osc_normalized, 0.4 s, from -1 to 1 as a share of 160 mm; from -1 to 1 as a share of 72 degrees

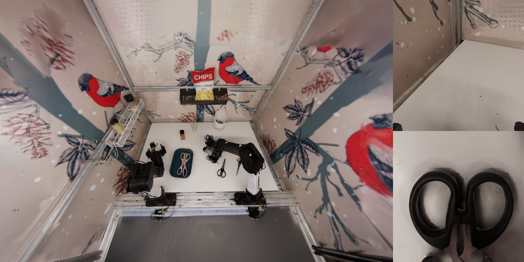R 285 -91 14, -1 -1 -100, 78 -63 0, 36. L 354 396 117, 88 43 -20, 43 -90 -3, 86. Camera -120 59 894, 64 0 -77, -1 -100 -1

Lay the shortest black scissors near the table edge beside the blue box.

[-0.001, 0.006, 0.011, 0.002, -0.002, 0.000, 0.28, 0.000, 0.000, 0.000, 0.000, 0.000, 0.000, -1.00]
